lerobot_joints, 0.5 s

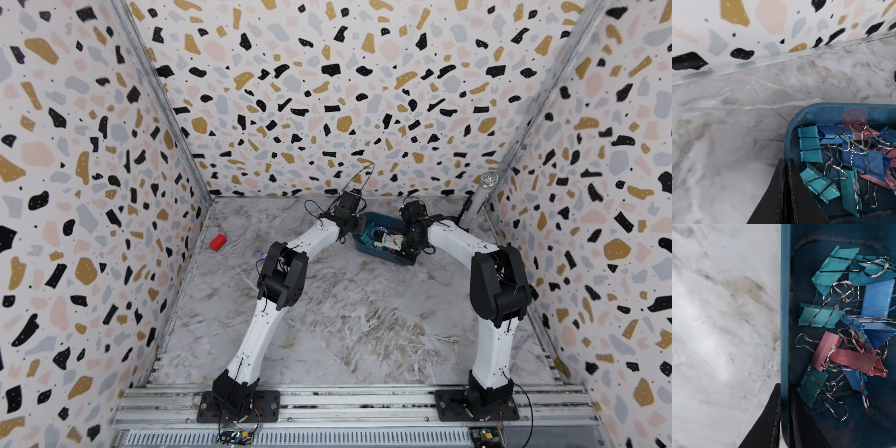R joints 17 117 89 -46 -7 -52, 423 -154 58, 22 19 -96, 92 -36 14, 6. L joints -31 145 123 -23 1 -12, 569 -24 66, 61 -36 -70, -36 -92 16, 6. Camera -123 74 891, 64 -2 -77, -1 -100 2
{"right_j1.pos": 16.9, "right_j2.pos": 117.4, "right_j3.pos": 88.8, "right_j4.pos": -46.0, "right_j5.pos": -6.6, "right_j6.pos": -52.2, "right_grip.pos": 6, "left_j1.pos": -30.5, "left_j2.pos": 145.2, "left_j3.pos": 123.3, "left_j4.pos": -23.0, "left_j5.pos": 0.6, "left_j6.pos": -11.7, "left_grip.pos": 7}

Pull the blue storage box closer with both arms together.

{"right_j1.pos": 24.5, "right_j2.pos": 110.4, "right_j3.pos": 79.5, "right_j4.pos": -43.6, "right_j5.pos": -6.2, "right_j6.pos": -51.1, "right_grip.pos": 2, "left_j1.pos": -30.7, "left_j2.pos": 124.3, "left_j3.pos": 87.8, "left_j4.pos": -9.7, "left_j5.pos": -4.4, "left_j6.pos": -16.5, "left_grip.pos": 4}
